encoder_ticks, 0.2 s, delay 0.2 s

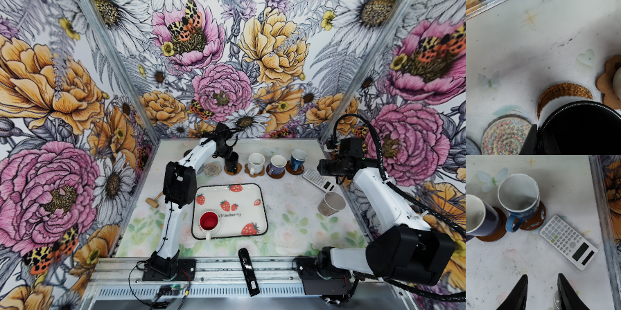R joints -10 81 70 -46 -3 -5, 358 -359 197, 56 -4 -83, -8 -100 0, 32. L joints -21 136 123 -51 4 5, 529 89 100, 41 -21 -89, -46 -89 0, 8. Camera -65 58 794, 65 -1 -76, -1 -100 0
1932,2964,2843,1526,2009,1989,32,1811,3591,3448,1471,2088,2110,8

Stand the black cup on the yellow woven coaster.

1932,2964,2843,1526,2009,1989,32,1812,3578,3398,1536,2087,2112,0
